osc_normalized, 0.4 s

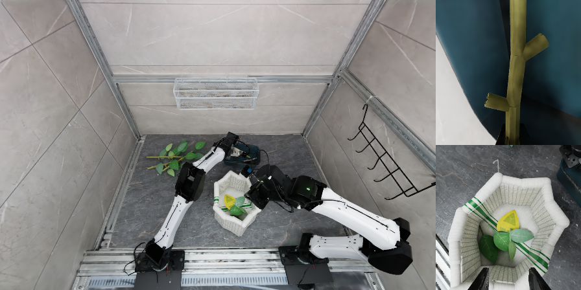R 184 -69 250, 41 43 -80, 72 -69 -1, 37. L 564 -13 64, 66 -9 -74, -69 31 -65, 9. Camera -127 77 902, 65 -3 -76, -4 -100 1

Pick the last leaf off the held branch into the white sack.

[0.000, 0.000, 0.000, 0.000, 0.000, 0.000, 0.19, 0.004, -0.004, -0.002, -0.001, -0.005, 0.005, 0.44]
